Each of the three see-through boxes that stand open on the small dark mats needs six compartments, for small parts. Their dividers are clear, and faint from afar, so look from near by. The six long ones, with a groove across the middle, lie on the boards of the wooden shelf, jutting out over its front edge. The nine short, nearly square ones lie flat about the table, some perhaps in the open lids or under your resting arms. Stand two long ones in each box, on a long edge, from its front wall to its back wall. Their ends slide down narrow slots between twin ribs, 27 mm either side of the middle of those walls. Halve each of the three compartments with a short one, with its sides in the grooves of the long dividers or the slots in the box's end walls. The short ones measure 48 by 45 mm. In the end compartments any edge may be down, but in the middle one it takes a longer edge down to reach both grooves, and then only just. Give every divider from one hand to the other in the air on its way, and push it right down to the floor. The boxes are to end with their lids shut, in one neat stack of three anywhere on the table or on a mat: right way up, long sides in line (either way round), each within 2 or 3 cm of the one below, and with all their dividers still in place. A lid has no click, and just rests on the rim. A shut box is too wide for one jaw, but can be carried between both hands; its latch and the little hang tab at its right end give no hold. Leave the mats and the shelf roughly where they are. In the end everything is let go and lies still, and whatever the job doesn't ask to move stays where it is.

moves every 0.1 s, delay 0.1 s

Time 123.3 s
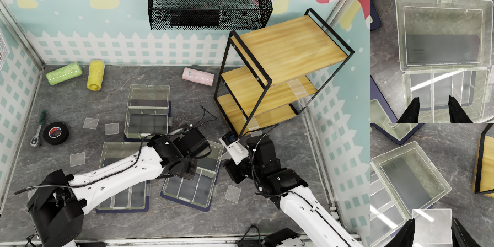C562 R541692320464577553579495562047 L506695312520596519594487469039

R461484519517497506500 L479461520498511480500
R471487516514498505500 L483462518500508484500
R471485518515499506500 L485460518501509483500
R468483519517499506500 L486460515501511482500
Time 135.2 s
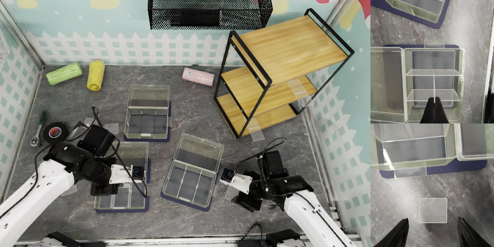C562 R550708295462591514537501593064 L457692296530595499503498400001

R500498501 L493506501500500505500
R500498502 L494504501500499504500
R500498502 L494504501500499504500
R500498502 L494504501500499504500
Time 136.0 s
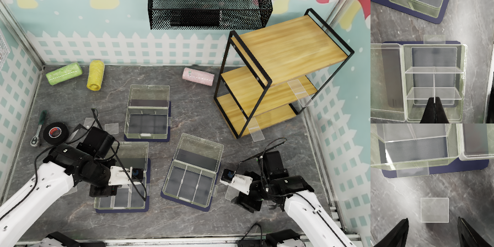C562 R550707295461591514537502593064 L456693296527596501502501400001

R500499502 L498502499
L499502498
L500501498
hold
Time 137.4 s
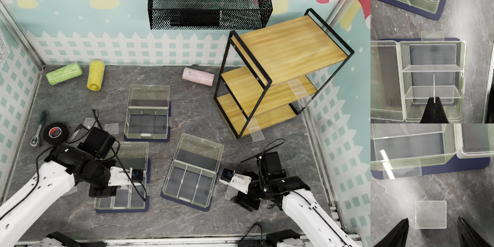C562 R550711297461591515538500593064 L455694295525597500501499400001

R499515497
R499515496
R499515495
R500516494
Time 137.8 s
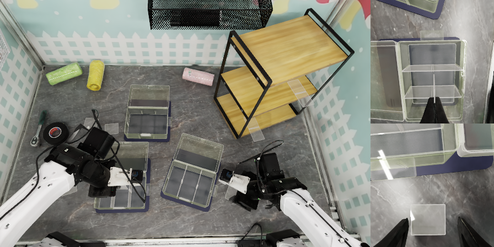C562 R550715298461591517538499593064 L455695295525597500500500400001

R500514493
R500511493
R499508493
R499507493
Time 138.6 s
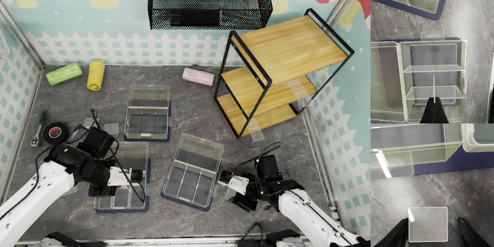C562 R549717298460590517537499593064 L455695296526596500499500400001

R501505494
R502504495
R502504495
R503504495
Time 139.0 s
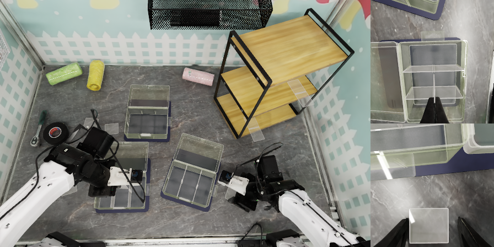C562 R549717297459590517538500593064 L455695296526596500499500400001

R503504495
R502504495
R502504495
R503504495
R503504495
R503504496498500498478 L500503499
R502504495498500498478 L500506499
R503504497499500498487 L500506500
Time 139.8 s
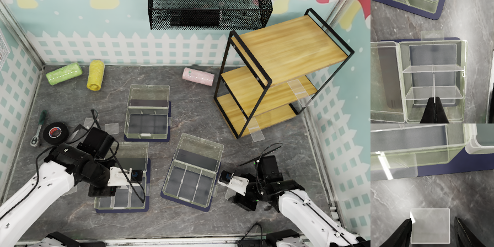C562 R549717297458589516537500593051 L455695295526597500499500400001

R504504497499501497500 L501505502
R503504497 L501505503
R503504497 L501507503
R503503497498500498506 L501508502
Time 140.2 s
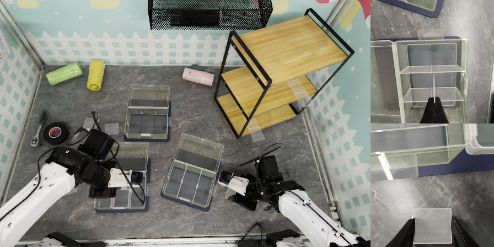C562 R549717297458589516537500593047 L455697295526597499499500400001

R503504497 L501507502
R503503497 L500507502
R503503497 L500507502
R503503497 L500507502
R503504497 L500507502
R503504497 L500507502
R503504497 L500507502
R503504497 L500507502
R503503497 L500507502
R503504497 L500507502
R503504497 L500507502
R503504497 L500507502
R503504497 L500507502
R503492497 L500501501
R503483497 L500497500
R503475499 L500493500
R501475502 L500493500
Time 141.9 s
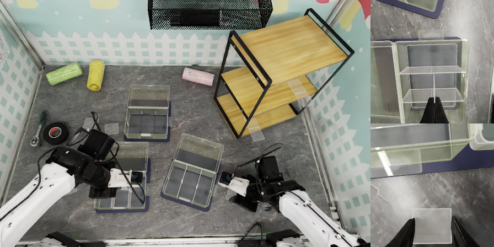C562 R550716294460591513537503593047 L455697295527596500499500400001

R499473508503500500500 L500492500
R498474509504500501500 L501491502
R498474510504500501500 L501491502
R497474511505500501500 L501491504
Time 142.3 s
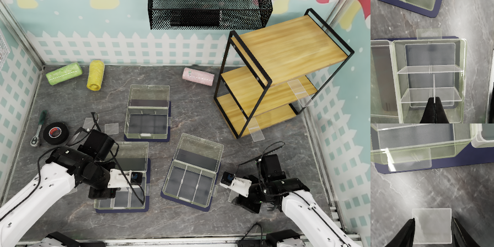C562 R550712294461592511537504593047 L455697294526596498499498400001

R497475511505500501500 L501491504
R497476511505500501500 L502491505
R497476511505500501500 L502491505
R497476511505500502500 L501491505
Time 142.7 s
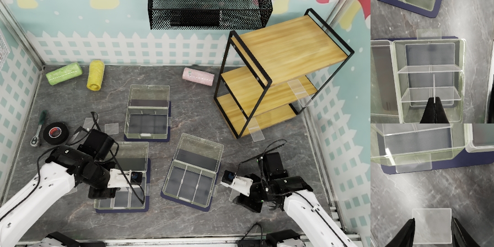C562 R551709294462592511537505593047 L455696294526596498499499400001

R497478511505500502500 L501492504
R497481511506500502500 L501493504
R496483512506500502500 L501493504
R496483512506500502500 L501493504
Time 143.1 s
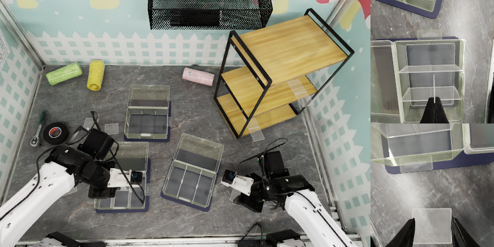C562 R551708293462592510537505593047 L455696295526596498499499400001

R496484513506500502500 L501494503
R496484513506500502500 L500497502
R497486512506500502500
R497491507503500501500
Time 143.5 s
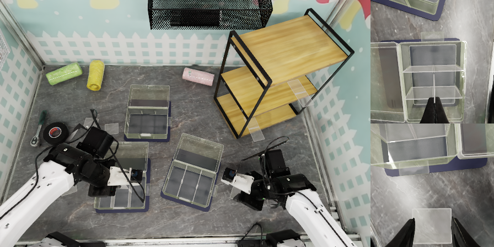C562 R550705295461591513537502593047 L455694296527596500499500400001

R498496502
hold
hold
hold
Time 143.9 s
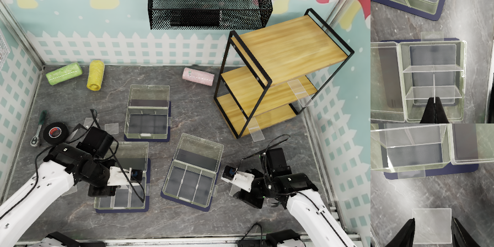C562 R550704296461591515537500593047 L455694296527596500499500400001

L500501500
L499503500
L499503500
L500502500
L500502500
L500502500
L500502500
L500502500
L500502499
L499503499
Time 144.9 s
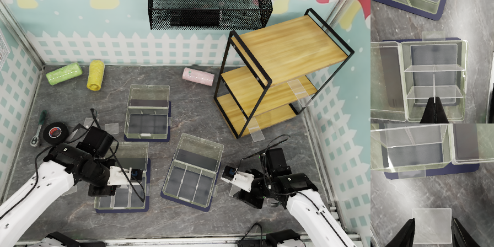C562 R550704296461591515537500593047 L455694296526596500500500400001

L499503498
L499502498
hold
hold
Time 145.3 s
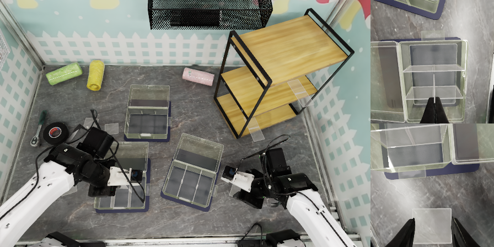C562 R550704296461591515537501593047 L455695296526596500499500400001

hold
L500503500
L500506500
L500506500
L500506500
L501506501
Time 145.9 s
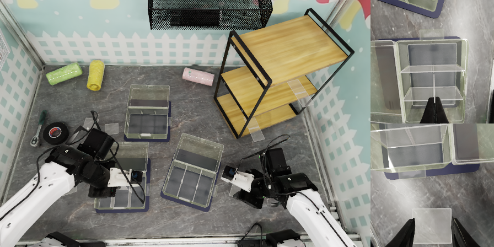C562 R550704296461591515537501593047 L455696295526597500499500400001

L501508501
L501508502
L501507502
L501507502
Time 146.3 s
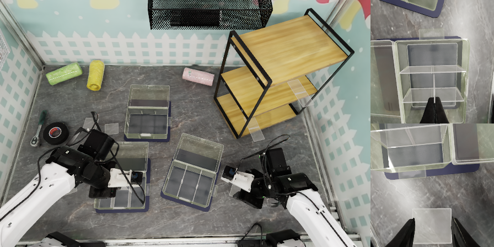C562 R550704296461591515537501593047 L455697295526596500499500400001

L501507502
L501507502
L501507502
L501507502
L500507502
L501507502
L501507501
L500507501
L500507502
L501507502
L501506502
L500500501
L500493500
L500490501
L500488502
L500489503
L500491503
L500494502
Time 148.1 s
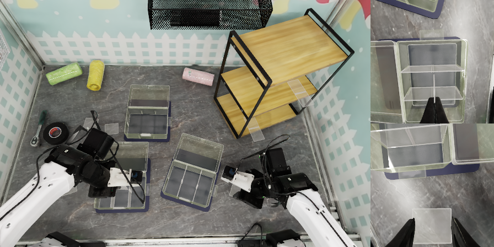C562 R550704296461591515537501593047 L455696295526596499499500400001

L500494502
L500494502
L500494503
L501494503
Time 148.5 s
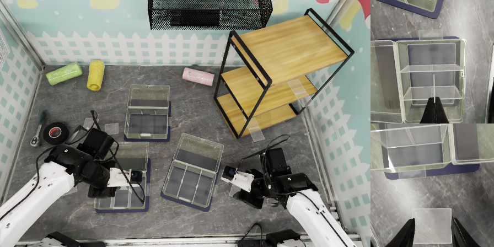C562 R550704296461591515537501593047 L455695295526597499499499400001

L500496502
hold
hold
hold
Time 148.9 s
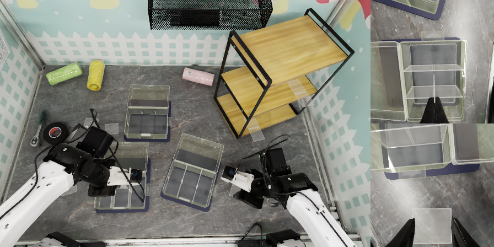C562 R550704296461591515537501593047 L455694296526596500499500400001

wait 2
L501501500
L501503499
L501503499
L501503500
L501503499
L501503499
L501503499
L501503499
L501503499
L501503498
L501502498
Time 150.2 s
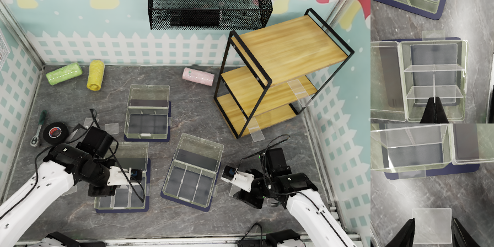C562 R550704296461591515537501593047 L455695296526596500499500400001

L500501499
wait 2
L501503500
L501506500
L501505500
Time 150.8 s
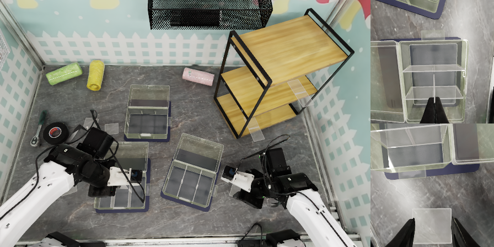C562 R550704296461591515537501593047 L455695296526596500500500400001

L500506500
L500506501
L500508501
L500508501
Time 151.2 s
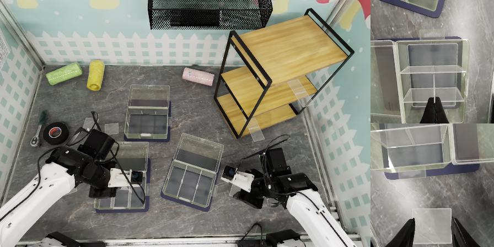C562 R550704296461591515537501593047 L455697295526596500500500400001

L500507501
L501507501
L500507501
L500507502
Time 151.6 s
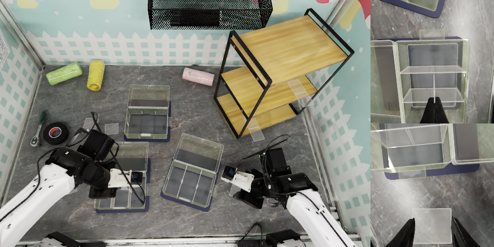C562 R550704296461591515537501593047 L455697295527596501500501400001

L500507502
L500507501
L501507501
L500507501
L500507501
L500507501
L500507501
L500506501
L500500502
L501497502
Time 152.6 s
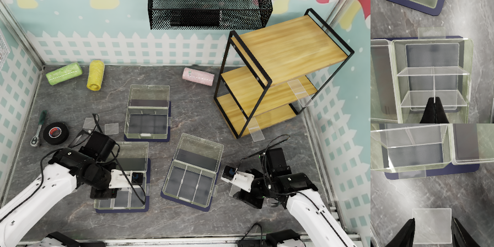C562 R550704296461591515537501593047 L455700295526596500500500400001

L500497501
L500497500
L500497500
L500497500
L500497501
L500498501
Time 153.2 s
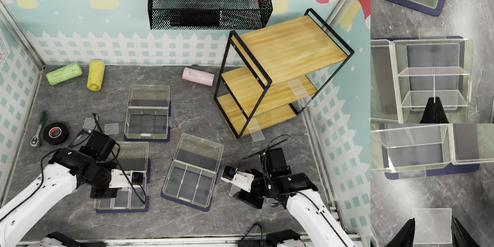C562 R550704296461591515537501593047 L455699295526596500500500400001

hold
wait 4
L500509500
L500515500
L499517500
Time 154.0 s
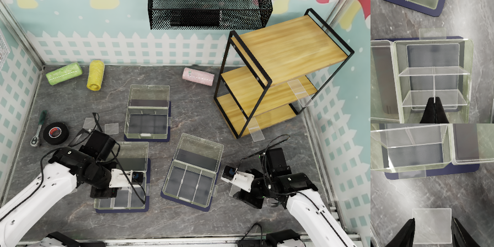C562 R550704296461591515537501593047 L455699296526596500500500400001

L499519499
L499518500
L500517500
L499516500
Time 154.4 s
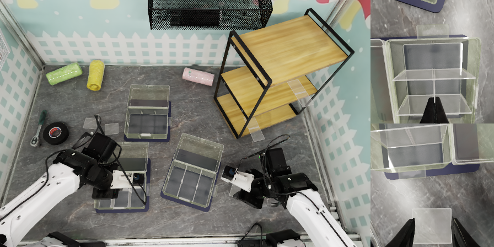C562 R550704296461591515537501593047 L455704296526597499499499400001

L499513500
L499513500
L499514499
L499514499
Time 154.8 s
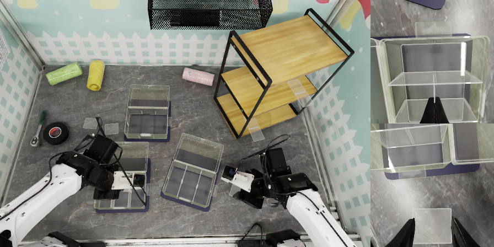C562 R550704296461591515537501593047 L455707296526597500499500400001

L499511499
L499507499
L499506499
L499506499
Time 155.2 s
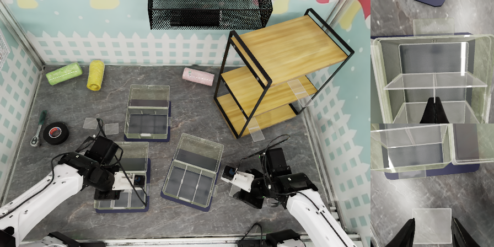C562 R550704296461591515537501593047 L455708296526597500499500400001

L499506499
L499506499
L499506499
L499506499
L499506499
L499506499
L499506499
L499506499
L499506499
R495486503503501502500 L499503499500500500540
R490473506505502503500 L500501500500500500540
R488468508506503503500 L500500500500500500525
R480473513510506506500
R473483515512508508500
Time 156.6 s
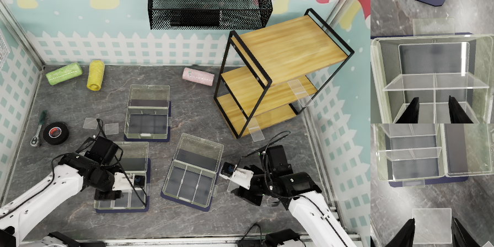C562 R546696299458588521536496593047 L455709296526596500499500400039

R478492513510508506500
R477493519512511507500 L500489499
R475493525515513508500 L500479499
R479494523514511507500 L500478500
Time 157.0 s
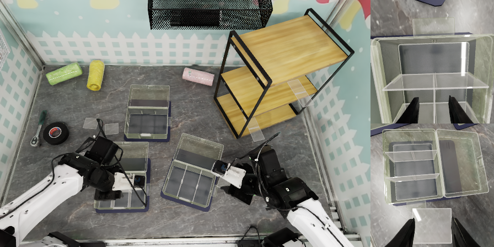C562 R537692301452582530539489591047 L455708296526597499499500400039

R480491526515512508500 L503468505499498498500
R480488529517513509500 L505461506497496497500
R478488528517512509500 L506458507495495496500
R473486530519512510500 L511463513490491493500
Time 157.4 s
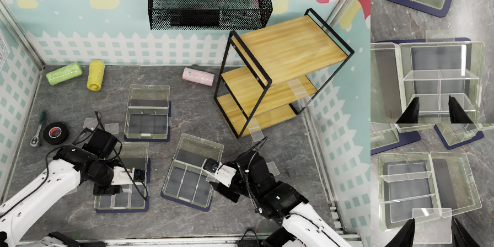C562 R527690305448573543545481587047 L457697300528596502500502400039

R470484534521514511500 L515472515485487490500
R477485530518512510500 L514483510485488491500
R477481532520514512500 L517480512485487489500
R475477534522514514500 L520476515484486488500
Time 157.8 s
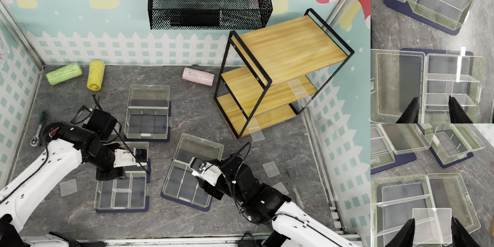C562 R519689309446565553550474583047 L460691306533594497509493401039

R478480528519512512500 L518478514487488489500
R477478529520513513500 L520477517487487488500
R475473532522514515500 L521475516485485487500
R480476527519512513500 L518478514486487489500
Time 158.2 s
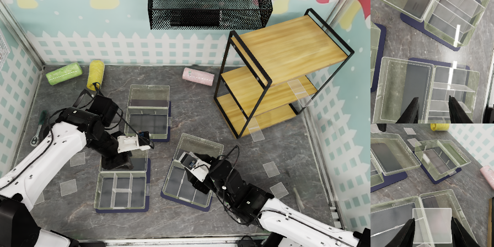C562 R509687315445552565557466575047 L465686313542590492519482404039

R478473528520512514500 L519476518486486488500
R476466530523513517500 L521474517484485487500
R479469526520512515500 L518477514486487489500
R476463527522512516500 L519476517485486488500
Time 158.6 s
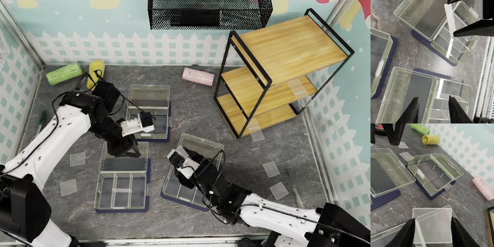C562 R501688320446540574563461567047 L470680322552585489529471409039

R474454530525512519500 L520474518483485487500
R478459526522511517500 L517478516485488488500
R491466518516509513500 L517478516486488488500
R503468511512508510500 L516479512486488489500
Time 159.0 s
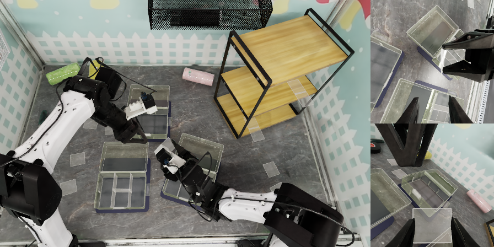C562 R491685326447523582570458557047 L474675329561578488536459416039

R505473508509506508500 L516478513487488489500
R505479506507505506500 L514481511489490490500
R505483505505505505500 L513488506490492492500
R505485505505505505500 L514494503491494493500
